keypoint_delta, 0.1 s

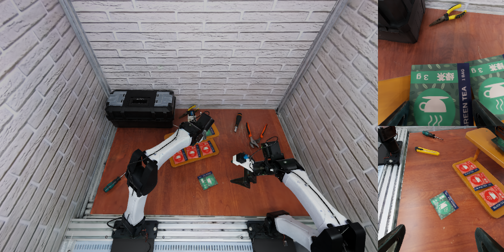R 203 746 321, -80 58 15, 19 1 98, 89. L 14 758 539, -11 77 63, 99 2 15, 77. Camera 931, 0 79 61, 100 0 0

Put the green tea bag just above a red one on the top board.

R500500500499500496501500505 L503504500498499500508501502
